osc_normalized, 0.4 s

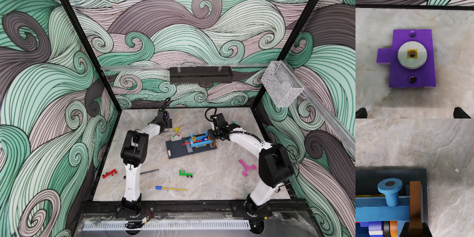R 405 -155 110, 49 9 -87, 19 -98 1, 12. L 549 186 59, 71 3 -71, 5 -100 0, 92. Camera -114 61 905, 64 1 -77, -1 -100 -2

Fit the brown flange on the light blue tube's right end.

[-0.002, 0.006, 0.001, -0.005, -0.009, -0.010, 0.19, 0.000, 0.000, 0.000, 0.000, 0.000, 0.000, -0.93]
